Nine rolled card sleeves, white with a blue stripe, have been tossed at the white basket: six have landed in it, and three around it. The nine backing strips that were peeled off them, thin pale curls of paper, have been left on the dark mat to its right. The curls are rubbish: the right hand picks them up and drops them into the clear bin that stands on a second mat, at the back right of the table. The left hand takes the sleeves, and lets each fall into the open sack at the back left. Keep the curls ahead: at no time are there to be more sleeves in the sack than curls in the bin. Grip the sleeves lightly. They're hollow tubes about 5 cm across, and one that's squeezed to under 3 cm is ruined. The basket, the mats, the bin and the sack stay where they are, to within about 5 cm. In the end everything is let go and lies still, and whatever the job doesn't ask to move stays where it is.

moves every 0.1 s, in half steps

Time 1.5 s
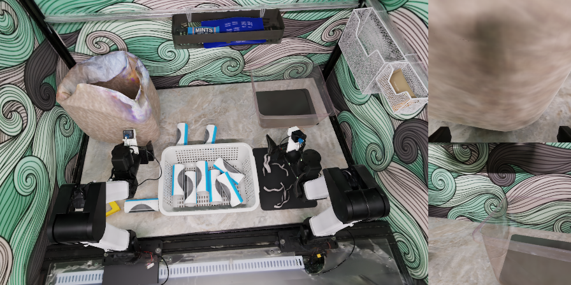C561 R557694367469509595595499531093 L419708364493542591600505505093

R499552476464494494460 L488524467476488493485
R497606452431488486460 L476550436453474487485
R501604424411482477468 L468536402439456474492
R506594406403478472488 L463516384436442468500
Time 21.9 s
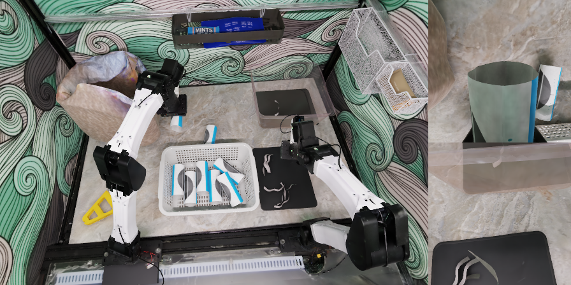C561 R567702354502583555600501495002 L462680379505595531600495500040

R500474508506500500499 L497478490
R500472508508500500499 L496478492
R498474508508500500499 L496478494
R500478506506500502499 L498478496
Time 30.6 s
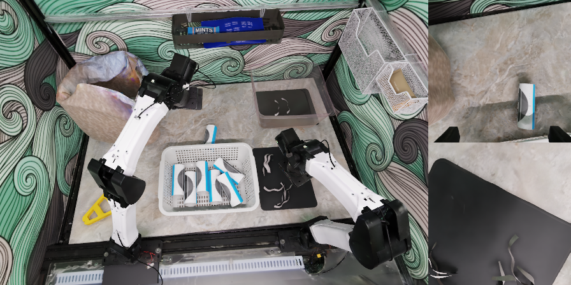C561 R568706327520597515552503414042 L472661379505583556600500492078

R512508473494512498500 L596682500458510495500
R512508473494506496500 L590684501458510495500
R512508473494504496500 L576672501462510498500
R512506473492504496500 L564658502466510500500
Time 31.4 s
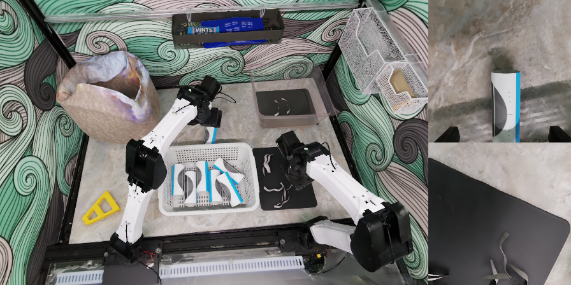C561 R569707324521597512547501412042 L489699380509595529599495485078

R504500496 L516530493494502502500
R504500500 L514530493492502504500
R504500502 L513534491492502504500
L513534491492502504500
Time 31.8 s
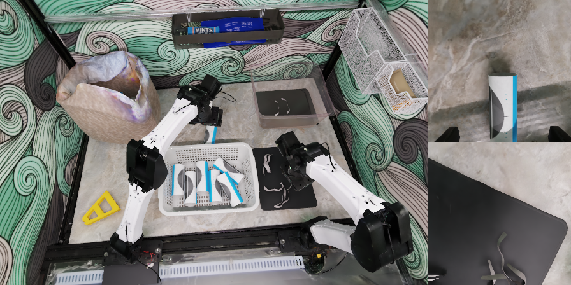C561 R569707323522597512547500412042 L490698381510595530599494485078

L509534487490502505500
L505528490492500504500
L498514494
L496500498
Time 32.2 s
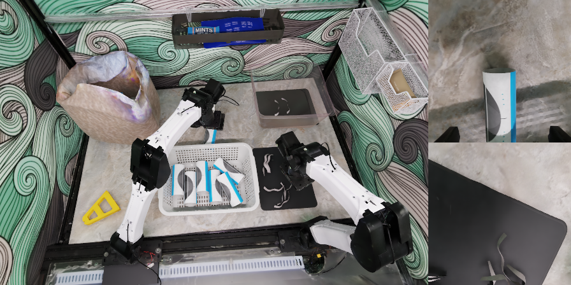C561 R570707323522597512547500412042 L491703380509596526599495484078

L496494500
L496494500
L496494500
L496494500
L498494500
L498494500
L498494500
L498494500
L500494500
L500494500
L500494500
L500494500
L500494500
L500494500
L500494500
R503514512504500502500 L500516500498500504500
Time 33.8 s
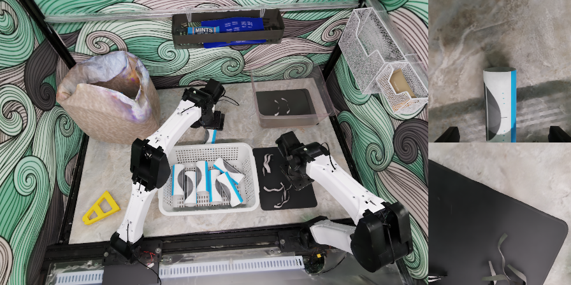C561 R569707324522597513547501412042 L491703379509596526599495484078

R504526526510500503500 L500538498494500506500
R510548531510500503500 L502572502489498509500
R514560533510498503500 L504606508485498511500
R511570525506496502500 L505622510485498509500
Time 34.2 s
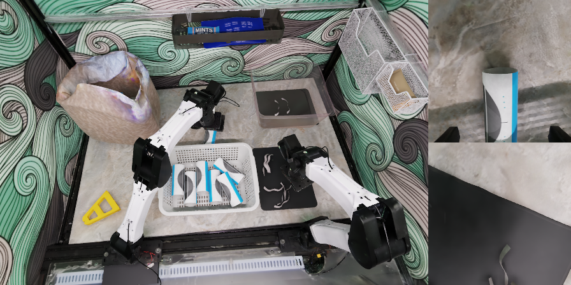C561 R572715325522597514546502411042 L491708380507597523599496485078

R503572520506496502500 L505620510492498508500
R497562514504494502500 L502592504496498506500
R495552510502496502500 L500572502496500504500
R495536510 L500554504
